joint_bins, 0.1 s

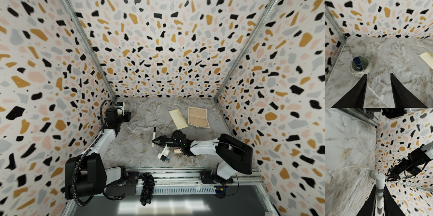R joints 55 99 37 48 -27 -103, 192 105 142, 12 97 -22, -8 23 97, 15. L joints 8 77 45 1 13 1, 404 324 182, 86 -11 -50, -6 -99 11, 50. Camera -53 60 794, 64 -2 -77, -1 -100 1

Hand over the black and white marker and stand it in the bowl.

123 138 135 140 120 127 0 124 128 139 108 131 127 136
